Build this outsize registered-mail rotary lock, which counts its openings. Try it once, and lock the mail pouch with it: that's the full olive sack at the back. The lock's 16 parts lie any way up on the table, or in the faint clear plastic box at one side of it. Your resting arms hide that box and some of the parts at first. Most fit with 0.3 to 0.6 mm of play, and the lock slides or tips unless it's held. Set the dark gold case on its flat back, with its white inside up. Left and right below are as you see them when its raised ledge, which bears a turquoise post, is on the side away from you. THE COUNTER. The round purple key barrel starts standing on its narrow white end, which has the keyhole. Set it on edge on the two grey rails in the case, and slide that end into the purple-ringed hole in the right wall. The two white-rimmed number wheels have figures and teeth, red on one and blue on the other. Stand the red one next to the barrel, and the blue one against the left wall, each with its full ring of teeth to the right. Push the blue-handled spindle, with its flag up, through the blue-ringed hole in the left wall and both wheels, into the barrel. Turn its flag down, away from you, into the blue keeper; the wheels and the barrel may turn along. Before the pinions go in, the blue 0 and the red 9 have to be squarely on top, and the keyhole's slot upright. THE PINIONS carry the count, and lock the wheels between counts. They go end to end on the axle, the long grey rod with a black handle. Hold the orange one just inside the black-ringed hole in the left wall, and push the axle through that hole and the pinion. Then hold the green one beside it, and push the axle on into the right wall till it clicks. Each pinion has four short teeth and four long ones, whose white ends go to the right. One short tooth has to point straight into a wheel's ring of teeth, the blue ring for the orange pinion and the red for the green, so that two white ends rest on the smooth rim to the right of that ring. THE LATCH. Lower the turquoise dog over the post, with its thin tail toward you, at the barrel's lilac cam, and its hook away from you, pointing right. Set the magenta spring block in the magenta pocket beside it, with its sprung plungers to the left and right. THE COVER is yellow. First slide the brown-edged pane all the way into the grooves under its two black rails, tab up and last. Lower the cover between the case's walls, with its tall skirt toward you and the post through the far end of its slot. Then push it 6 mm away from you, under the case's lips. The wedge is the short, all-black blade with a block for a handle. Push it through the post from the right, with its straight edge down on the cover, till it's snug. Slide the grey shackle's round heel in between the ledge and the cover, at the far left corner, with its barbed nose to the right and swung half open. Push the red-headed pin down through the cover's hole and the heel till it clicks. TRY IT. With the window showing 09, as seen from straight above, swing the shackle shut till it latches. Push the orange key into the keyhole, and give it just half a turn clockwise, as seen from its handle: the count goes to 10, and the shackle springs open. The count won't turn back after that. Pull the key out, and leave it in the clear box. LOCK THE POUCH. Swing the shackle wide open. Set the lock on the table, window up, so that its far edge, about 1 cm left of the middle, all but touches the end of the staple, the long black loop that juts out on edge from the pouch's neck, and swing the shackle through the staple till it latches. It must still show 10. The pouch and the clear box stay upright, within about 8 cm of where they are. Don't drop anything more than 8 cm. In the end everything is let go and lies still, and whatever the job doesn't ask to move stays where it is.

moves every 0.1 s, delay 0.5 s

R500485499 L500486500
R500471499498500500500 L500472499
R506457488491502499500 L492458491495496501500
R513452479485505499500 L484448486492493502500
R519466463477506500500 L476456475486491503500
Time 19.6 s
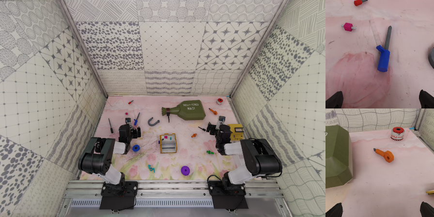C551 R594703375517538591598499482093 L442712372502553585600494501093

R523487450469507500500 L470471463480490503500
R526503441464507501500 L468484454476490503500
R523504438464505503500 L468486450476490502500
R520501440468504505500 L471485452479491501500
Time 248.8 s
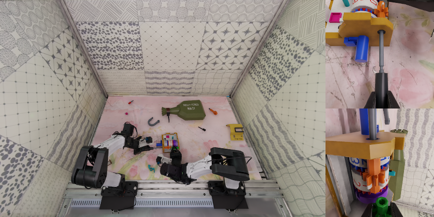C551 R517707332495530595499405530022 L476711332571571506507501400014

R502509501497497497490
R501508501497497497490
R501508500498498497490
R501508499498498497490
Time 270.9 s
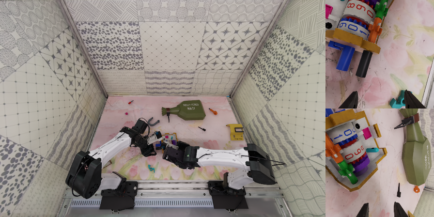C551 R526690332501569573535431564031 L485701323551586496540472413057

R520496499481512517500 L493494487495474515500
R518496500481511518500 L493494488497474515500
R516497499482511518500 L492495488498473515500
R515497499483511519500 L492496489500472515500
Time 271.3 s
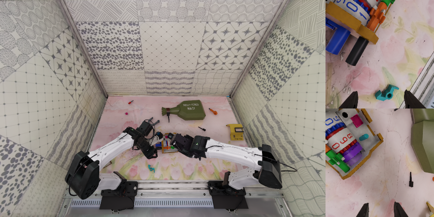C551 R534687334500581558553451569031 L484701318539592494560469426057

R513497499484511520500 L492497490502472514500
R513497499485511521500 L492497490504471513500
R512497499485511522500 L491498491506471512500
R512499499486510522500 L490500490507471512500
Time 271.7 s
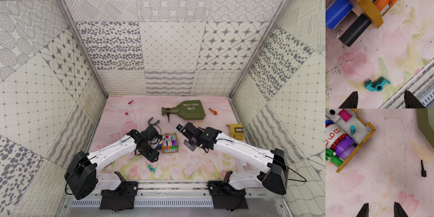C551 R541685336494590544571473565031 L484702313526596495578476443057

R511503498486510522500 L489504490509470511500
R510506497486510523500 L487507490510470511500
R509509496487509524500 L486510491512470510500
R507509498489509524500 L487510494514470509500
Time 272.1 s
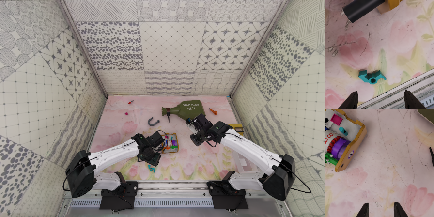C551 R548684339482592534584496555031 L484703308515599500592486462057

R504509500491509525500 L488514497515471507500
R501508501493508524500 L489516501515473505500
R498506501496506520500 L491514505514478504500
R495506501498504517500 L493507508511484502500
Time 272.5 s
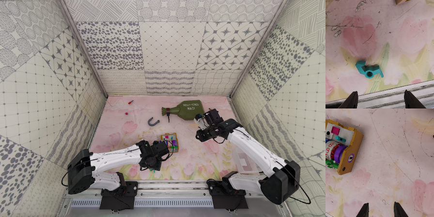C551 R554685340468591526590519540031 L484705302506599509599496485057

R494506501499502515500 L495501509508490501500
R496507502499502513500 L495498508506495502500
R497507502500502511500 L494498506505498503500
R497507502500502510500 L493498505505499503500
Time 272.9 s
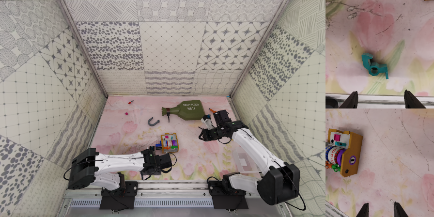C551 R558689340455586523588540525031 L482711299497598519600502507057

R497509501499502510500 L493498505504499504500
R498507501499502509500 L493499503503500504500
R497505501500501508500 L494499502502500503500
R497503501500500506500 L495499500
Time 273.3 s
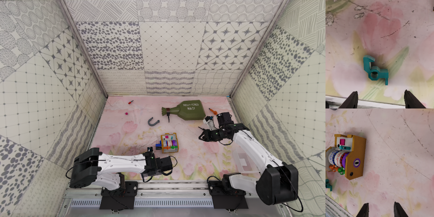C551 R558691341447581524585549520031 L483712300497597523599500515057

R497502500501499505500 L496500500
R498502500500499504500 L497500499
R498503499500499503500
R498503498500499503500
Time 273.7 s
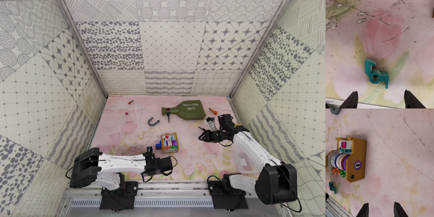C551 R558693341443579524582554516031 L482711301495596526599500516057

R499503498
R499501499
hold
hold
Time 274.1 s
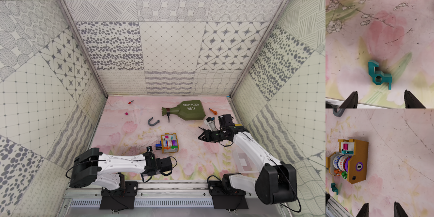C551 R558693341442577525581556517031 L481711301494596526599502516057

hold
hold
hold
L500507502
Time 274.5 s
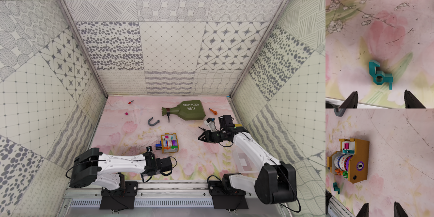C551 R558693341440576525580558516031 L481711301494596526599502516057

L500512503
L501515505500501498500
L504514506500502497500
L506509506500501497500
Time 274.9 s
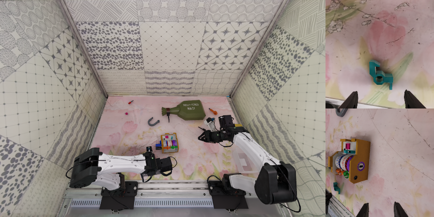C551 R557693341440576525580558517031 L481711301493596526599502516057

L508508505
L508508505
L506510505
L505509504
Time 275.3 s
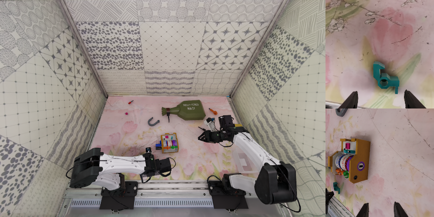C551 R558693341440576525580558517031 L479715301492596526599503516057

L505508504
L505507504
L505505504
L505504503
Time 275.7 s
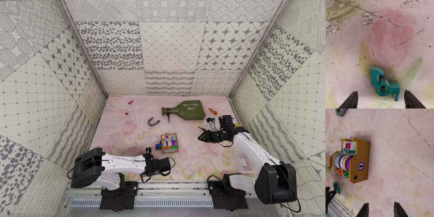C551 R558693341440576525580558517031 L479717302493596526599503516057

L505502502
L504502502
L504502502
L504502502
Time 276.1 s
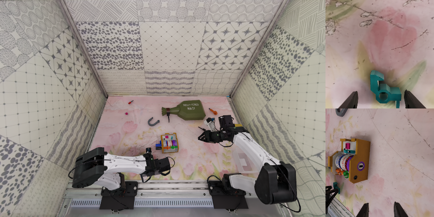C551 R558693341440576525580558517031 L479719303494596526599502515057

L503502501
L503501501
L502500500
hold
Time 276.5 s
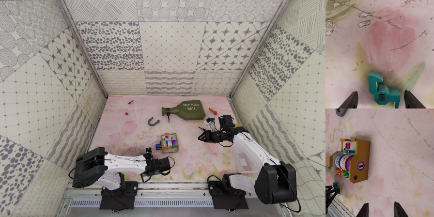C551 R558693341440576525580558517031 L480719303494596527599502515057

hold
hold
L500500499500500500460
L500500500500500500460
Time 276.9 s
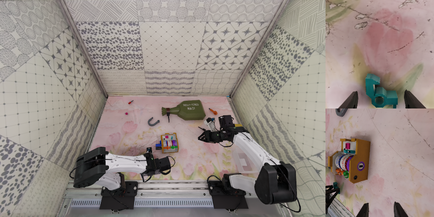C551 R558693341440576525580558517031 L480719304495596527599501515057

L500500500500500500461
L500500500500500500466
L500500500500500500466
L500500500500500500466
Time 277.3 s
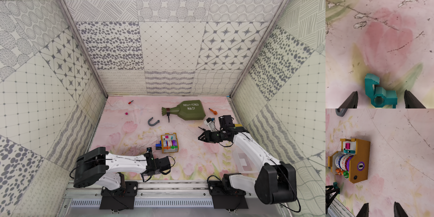C551 R558693341440576525580558517031 L480720303495596526599501515039

hold
hold
hold
hold
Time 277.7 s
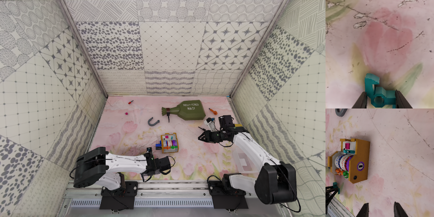C551 R558693341440576525580558517031 L480720303495596526599501515035

L500496499
L500491499
L500478499
L500464499
L508451509500500498490
L512447517499501499490
L514457525
L514469528498503503490
L513480527498504505490
L516484528498505504490
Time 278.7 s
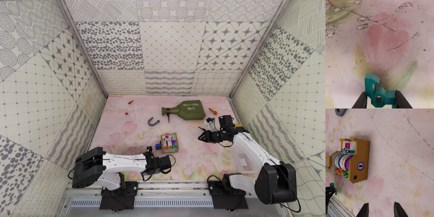C551 R558693341440576525580558517031 L482712304496596526599500515035

L520483530499505502490
L522483531499505501490
L523485532500504500490
L524486533500504500490
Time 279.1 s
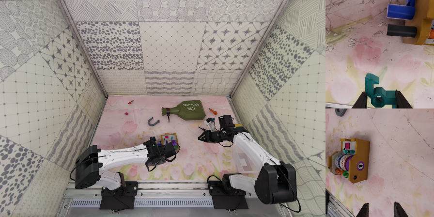C551 R558693341440576525580558517031 L488701314497597526599499516035

L523488532500504500490
L524489533500504501490
L524491533499504501490
L524492533499503500490
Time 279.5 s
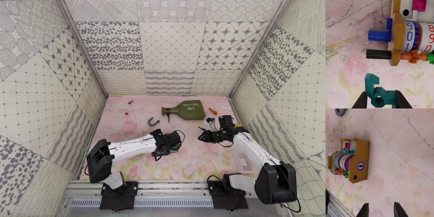C551 R558693341440576525580558517031 L495697323496597525599500514035

L524496533500503500490
L522499530500503500490
L520501526500503501490
L515501521
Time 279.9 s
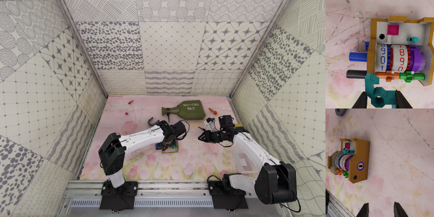C551 R558693341440576525580558517031 L504694336497597525599500512035

L510505514
L506508509500502500490
L504510506
L506510506
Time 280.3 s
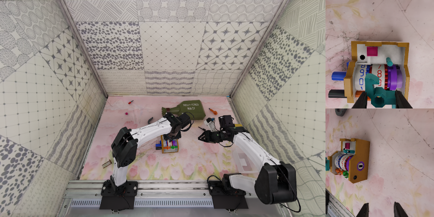C551 R558693341440576525580558517031 L512695347498597525599500510035

L505511505
L504512504
L502513503
L502513503
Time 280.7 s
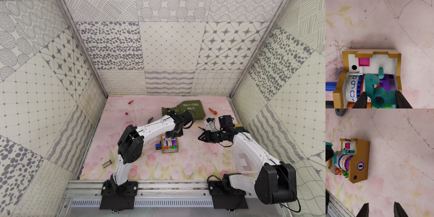C551 R558693341440576525580558517031 L514697350497597525600501509035

L502512503
L503508503
L503505503
L502504502
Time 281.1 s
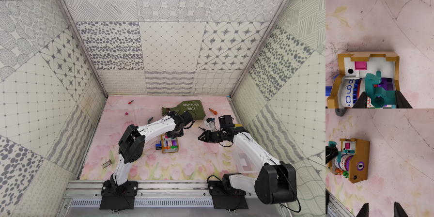C551 R558693341440576525580558517031 L515699351498597525600500508035

L502504502
L501504501
L500503501
hold
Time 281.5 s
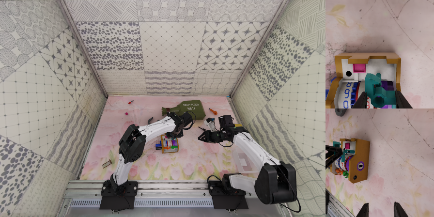C551 R558693341440576525580558517031 L515701351498597525600500508035

hold
hold
hold
hold
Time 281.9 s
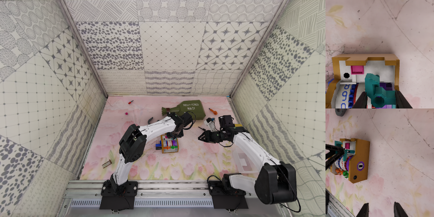C551 R558693341440576525580558517031 L515702351498597525600500508035

L500501499
L499502500
L499502500500500501490
L499502501501500503490
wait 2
L499498501
L499498502
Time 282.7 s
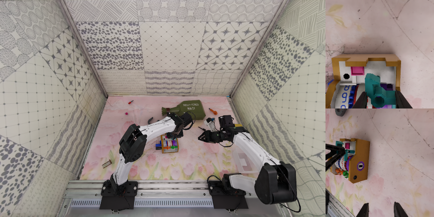C551 R558693341440576525580558517031 L515702351498597525600500508035

L499499502
L499500502
hold
L500498501
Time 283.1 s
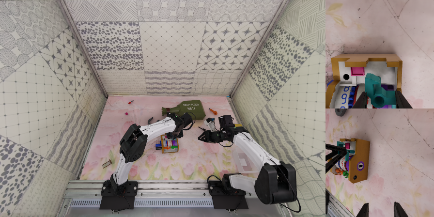C551 R558693341440576525580558517031 L515703351497597525600501508035

L500499501
L500500501
L501501500
L501502500
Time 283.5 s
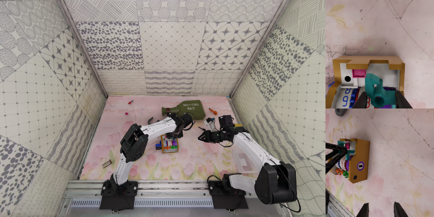C551 R558693341440576525580558517031 L514704352495597525600503508035

hold
hold
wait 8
L500501500
L501504500
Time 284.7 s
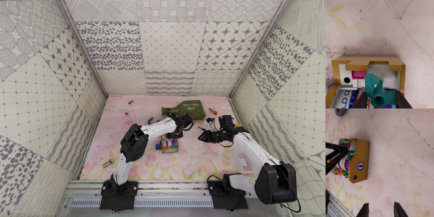C551 R558693341440576525580558517031 L514705352495597526600503508035

L500507500
L500508501
L500506501
L500506501
L500507501
L500507501
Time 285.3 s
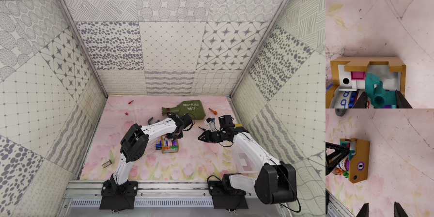C551 R558693341440576525580558517031 L514706352495596526600503508035

L501506500
L501506500
L501507500
L500507500
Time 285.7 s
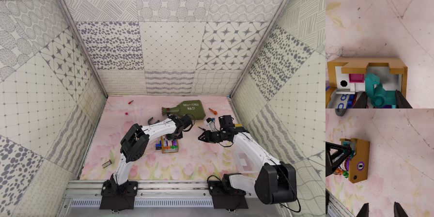C551 R558693341440576525580558517031 L514708352495596526600502508035

L500507500
L500508500
L501506500
L501505500
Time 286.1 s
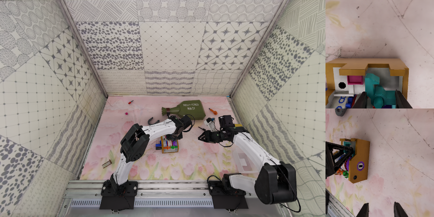C551 R558693341440576525580558517031 L514709352496596526600502508035

L501504500
L500503500
L500503500
L500503500
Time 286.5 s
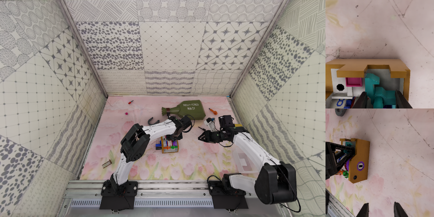C551 R558693341440576525580558517031 L514710352496596526600502508035

L500503499
L500502499
L500502499
L500502499
hold
L500502499
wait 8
L500501500500500500514
L501500499500500500507
L500500499500500500506
L501499498
L502497497
L502497497
L502496497
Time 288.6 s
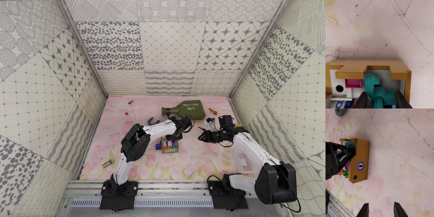C551 R558693341440576525580558517031 L514711353494596527600503509043

L502497497
L501497497
L501497497
L501497497
L501497497
L501497497
L501497497
L501497497
L501497498
L501497498
L501497498
L501497498
L501497498
L500498499
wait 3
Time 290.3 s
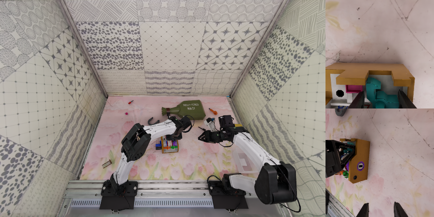C551 R558693341440576525580558517031 L514711353495596527600503509042

hold
L499497500
L498495501
L498492501
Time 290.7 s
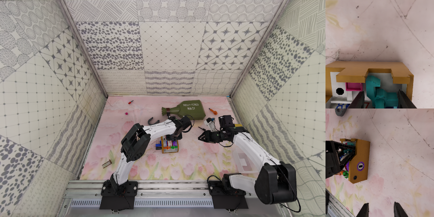C551 R558693341440576525580558517031 L514711353495596526600502509042

L497491502
L498478504
L499466505
L484458516501501501500
L469455528501502500500
L457466535500503501500
L451477540501502502500
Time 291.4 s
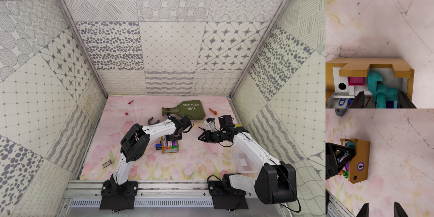C551 R558693341440576525580558517031 L514710351495597524600503508042

L454486538501504502500
L470491528502505502500
L471493528503505501500
L467494530503504501500
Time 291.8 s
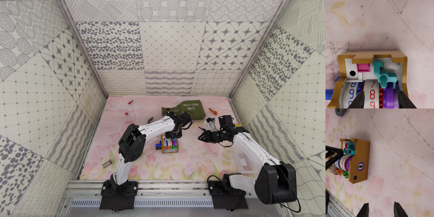C551 R558693341440576525580558517031 L509699353497598520600502505042

L460494535504504501500
L466494531504502501500
L466496531504503501500
L465496532505504501500
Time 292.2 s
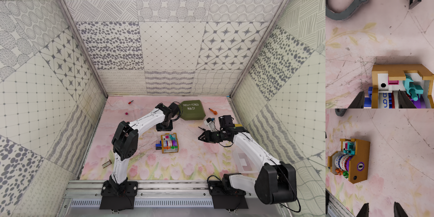C551 R558693341440576525580558517031 L498697360496598517600503503042

L460497535505504501500
L467497532505502501500
L466497533505502501500
L466498535505503500500
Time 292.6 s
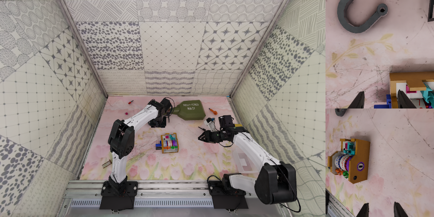C551 R558693341440576525580558517031 L488697366497599515600503501042

L461499539505504500500
L467499536506502501500
L466503537506503502500
L466507538505504502500
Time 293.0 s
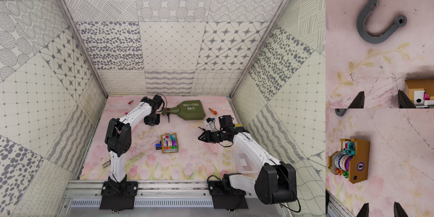C551 R558693341440576525580558517031 L478697371498599514600503498042

L460509542504504502500
L466508537504502502500
L463508536504502502500
L463509536504503502500
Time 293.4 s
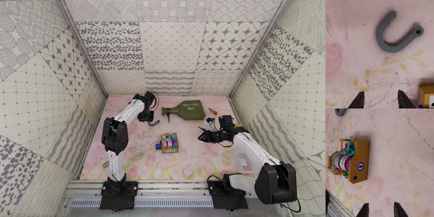C551 R558693341440576525580558517031 L468696376500599514600501496042

L458510540504504502500
L464510533504502502500
L461511532503502503500
L461511533503503502500
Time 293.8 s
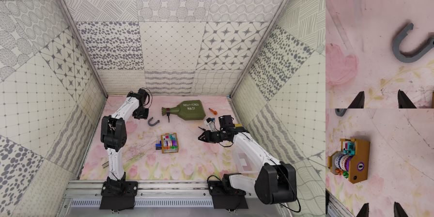C551 R558693341440576525580558517031 L459697382501599514600500493042

L456513539504504502500
L462513530503502502500
L459515527502502503500
L460515528502503503500
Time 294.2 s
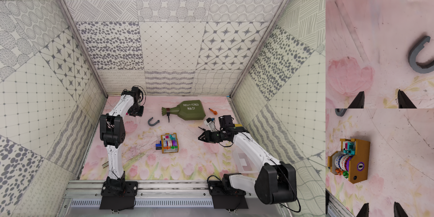C551 R558693341440576525580558517031 L450698389502599515600499491042

L457516533503504502500
L461516527502503502500
L464519521502502503500
L470519518502502503500
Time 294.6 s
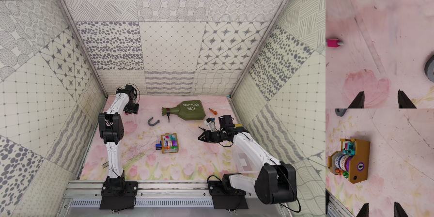C551 R558693341440576525580558517031 L441700396504599516599498488042

L473519519502502503500
L474518520503502502500
L473517518503500502500
L474516516503500502500
